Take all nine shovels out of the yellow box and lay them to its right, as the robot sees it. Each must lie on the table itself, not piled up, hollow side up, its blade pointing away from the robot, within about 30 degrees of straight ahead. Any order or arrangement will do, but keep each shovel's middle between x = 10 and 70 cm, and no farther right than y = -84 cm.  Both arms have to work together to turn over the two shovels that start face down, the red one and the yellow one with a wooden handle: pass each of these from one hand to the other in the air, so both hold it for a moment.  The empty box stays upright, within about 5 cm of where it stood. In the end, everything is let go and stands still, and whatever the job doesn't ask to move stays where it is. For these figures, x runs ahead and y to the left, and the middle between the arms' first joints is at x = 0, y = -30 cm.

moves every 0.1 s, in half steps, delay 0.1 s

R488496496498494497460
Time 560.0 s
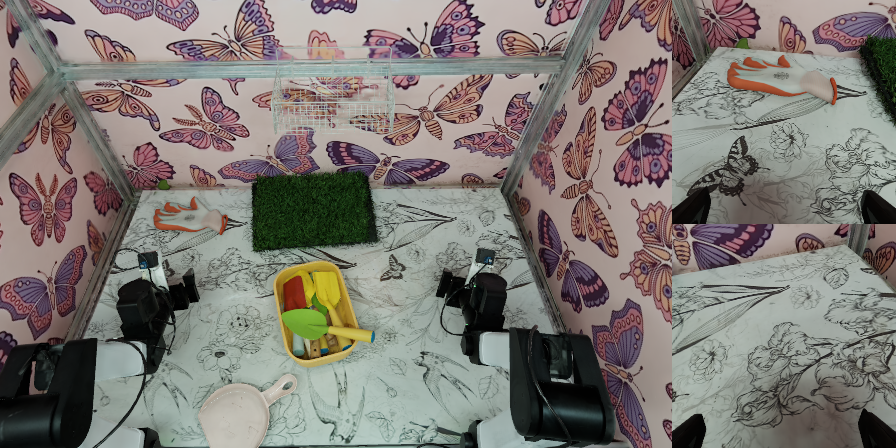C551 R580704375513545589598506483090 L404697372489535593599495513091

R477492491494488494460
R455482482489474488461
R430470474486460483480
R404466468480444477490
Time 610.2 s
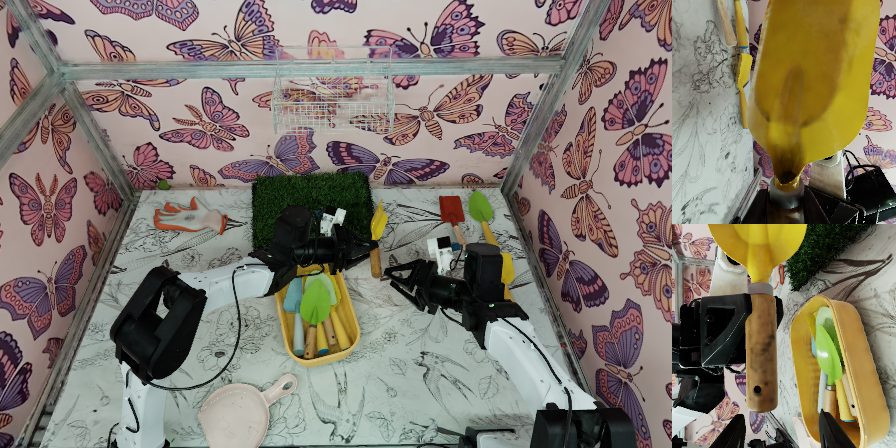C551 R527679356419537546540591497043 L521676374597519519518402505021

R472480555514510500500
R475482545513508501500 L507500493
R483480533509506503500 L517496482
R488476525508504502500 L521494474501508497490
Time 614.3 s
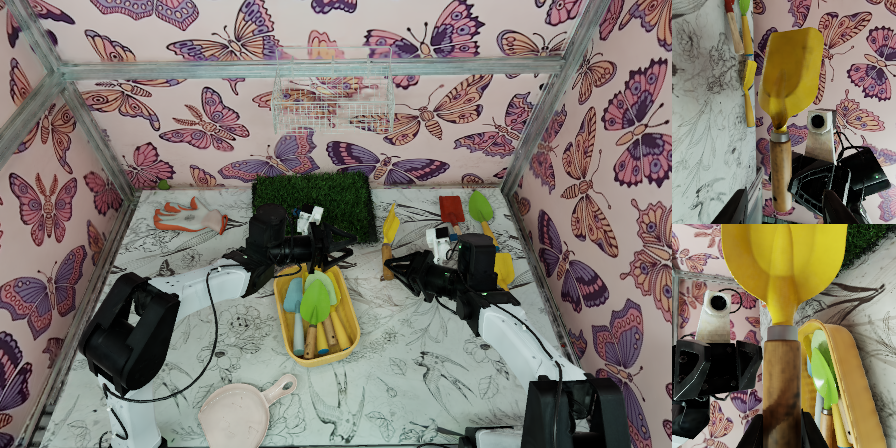C551 R529678363423539550544590498021 L507673374596519523519402505045

R559522564497490435490 L414520468510500534500
R579546579491492422490 L386526465516496549500
R588560578487492412490 L360538463518492560500
R594564577485490409490 L341560464517488568500
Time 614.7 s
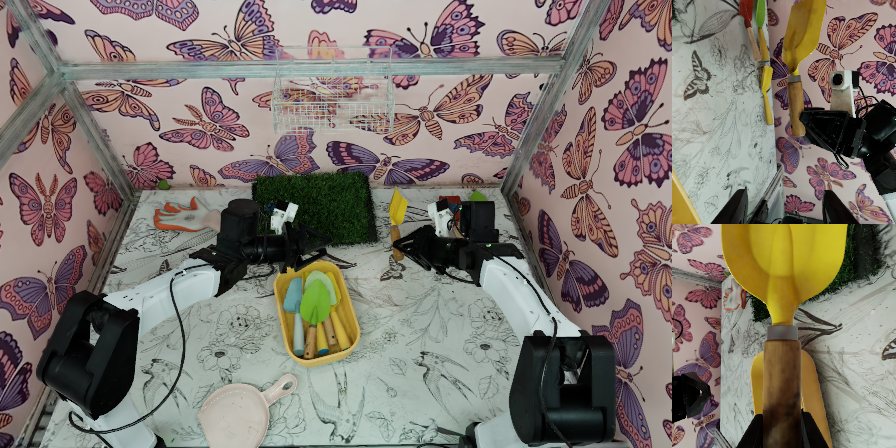C551 R538680379437563546571570502021 L489669371590532529535406495045

R597564575486490406490 L335574461514486575500
R601560572485492405490 L334582456510486577500
R601558570485492405490 L330580454510488577500
R595550560485494409490 L330576454510488577500
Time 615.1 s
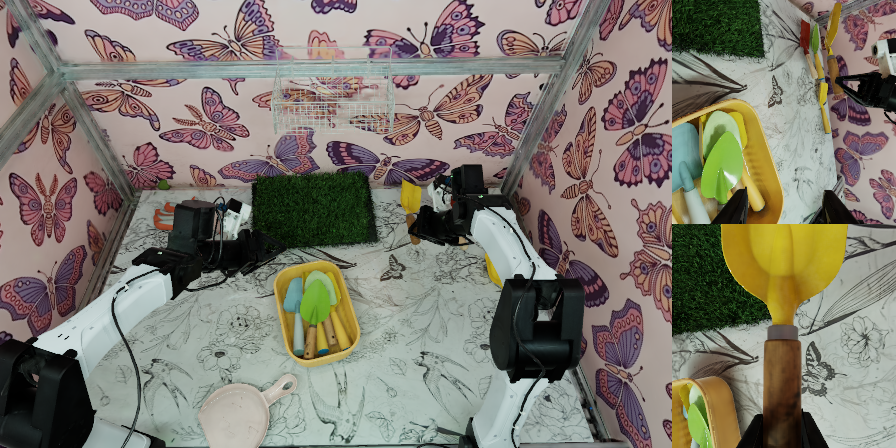C551 R550688393463583541592539503021 L466671368574552543561422490045

R580544548485492416490 L329570455513488578500
R564536532486494425490 L339566456511490574500
R556528523487496434490 L344560460510490570500
R550524517490498449490 L363554466509492564500
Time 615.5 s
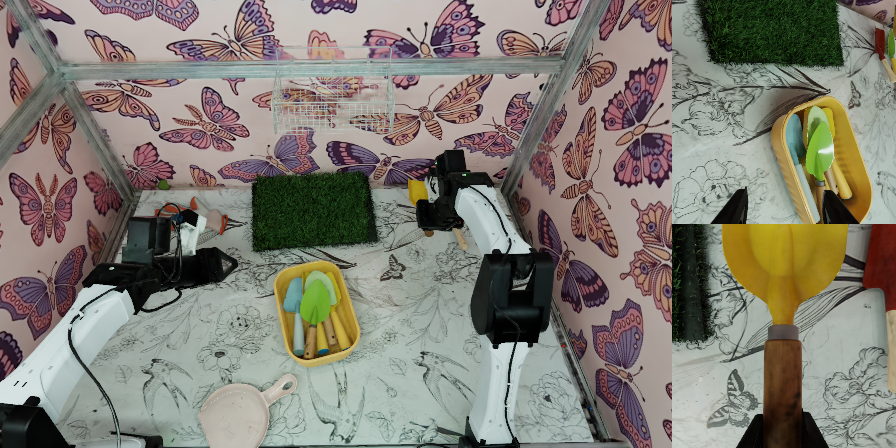C551 R561695403495593536600503507021 L440675362547568556586449489045

R545522518493500461490 L377550471507492558500
R543540522497502473490 L402544476505494547500
R540560528498504482490 L416538479504496538500
R531570525499504488490 L440530485502498528500
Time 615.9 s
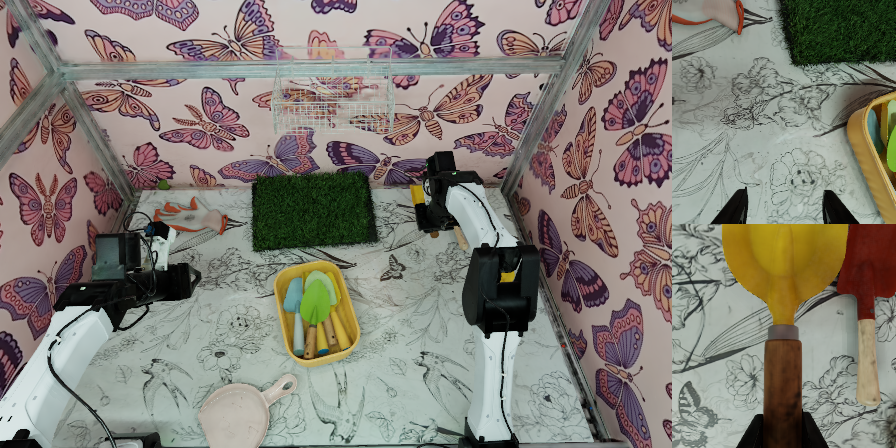C551 R565701406509594532599487511021 L422678358524574563597475492045

R523576516502506492490 L457526490500498522500
R522564507503506493490 L477522494499500513500
R517550508506506494490 L488520496497500507500
R517536515506506494490 L492518498
